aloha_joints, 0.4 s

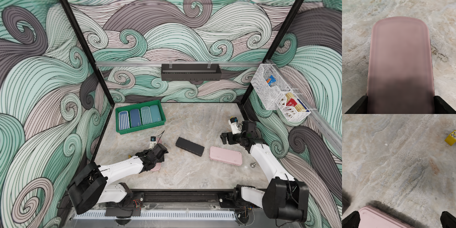R joints -7 70 45 -26 -11 -12, 330 -306 147, 65 13 -75, 18 -98 -1, 94. L joints -46 73 32 -19 -27 -40, 247 157 69, 63 0 -77, 2 -100 1, 74. Camera -128 50 895, 65 1 -76, 1 -100 -1
[-0.802, 1.281, 0.553, -0.328, -0.471, -0.694, 0.79, -0.121, 1.214, 0.792, -0.450, -0.198, -0.213, 1.00]

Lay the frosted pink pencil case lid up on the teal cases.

[-0.579, 1.337, 0.785, -0.449, -0.378, -0.513, 0.36, -0.121, 1.214, 0.792, -0.450, -0.198, -0.213, 1.00]
